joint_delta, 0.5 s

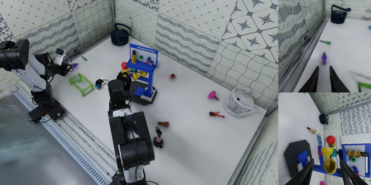R joints 55 87 37 36 19 -73, 294 26 186, 78 58 -23, 32 -5 95, 59. L joints 49 76 3 40 31 18, 240 452 47, 85 21 -48, 25 -97 2, 25. Camera -112 -423 856, 46 40 -79, 66 -75 0

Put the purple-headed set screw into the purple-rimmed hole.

R500500500500500500501 L461681512699458476499
